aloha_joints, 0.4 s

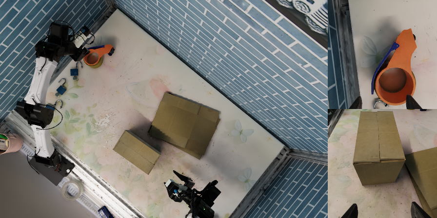R joints -4 97 71 -68 -58 -99, 299 -184 164, 2 85 -53, 100 1 6, 59. L joints 25 136 135 -67 14 30, 513 495 137, 43 -7 -90, -14 -99 1, 51. Camera 445 -27 1355, 6 5 -100, 62 -79 0
[0.435, 2.378, 2.354, -1.164, 0.246, 0.522, 0.55, -0.063, 1.694, 1.245, -1.187, -1.007, -1.726, 0.64]

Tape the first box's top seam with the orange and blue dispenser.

[0.443, 2.389, 2.373, -1.181, 0.236, 0.531, 0.57, -0.071, 1.719, 1.264, -1.258, -1.032, -1.737, 0.65]
